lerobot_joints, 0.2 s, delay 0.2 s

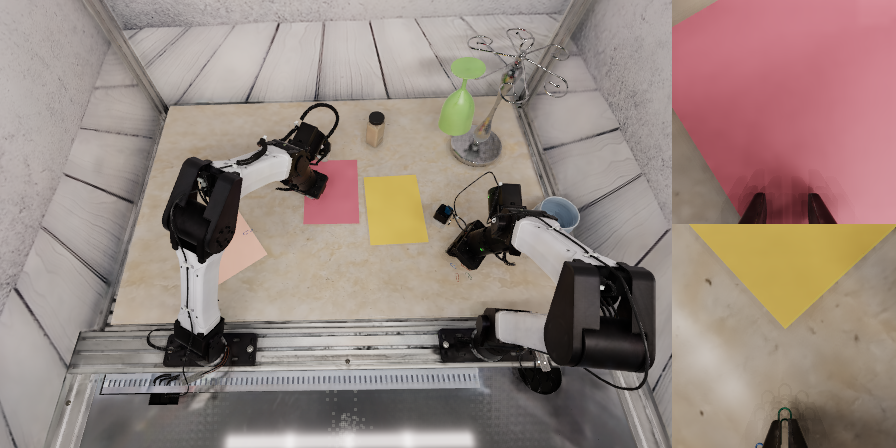R joints -5 74 32 -38 -22 -52, 219 -262 29, 21 35 -91, 76 -64 -7, 6. L joints -28 122 85 -34 1 0, 416 81 15, 29 -16 -95, -48 -88 0, 22. Camera -122 9 825, 47 1 -88, -1 -100 -2
{"right_j1.pos": -5.3, "right_j2.pos": 74.1, "right_j3.pos": 32.2, "right_j4.pos": -38.3, "right_j5.pos": -21.8, "right_j6.pos": -52.5, "right_grip.pos": 7, "left_j1.pos": -28.3, "left_j2.pos": 121.7, "left_j3.pos": 85.0, "left_j4.pos": -33.9, "left_j5.pos": 1.3, "left_j6.pos": 0.1, "left_grip.pos": 23}

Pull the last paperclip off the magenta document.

{"right_j1.pos": -7.0, "right_j2.pos": 72.3, "right_j3.pos": 29.9, "right_j4.pos": -34.7, "right_j5.pos": -21.7, "right_j6.pos": -54.4, "right_grip.pos": 6, "left_j1.pos": -28.3, "left_j2.pos": 124.3, "left_j3.pos": 84.2, "left_j4.pos": -35.0, "left_j5.pos": 1.6, "left_j6.pos": 0.0, "left_grip.pos": 23}
